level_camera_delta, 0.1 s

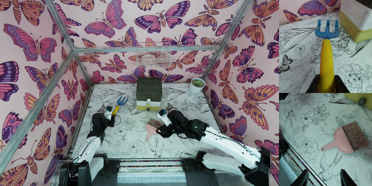R 120 710 280, -56 79 26, 74 33 59, 53. L -211 773 419, 27 48 83, 93 7 -35, 22. Camera 898, -1 78 63, 100 2 0

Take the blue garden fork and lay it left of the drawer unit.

R505495508499522497501 L480498543510482495478
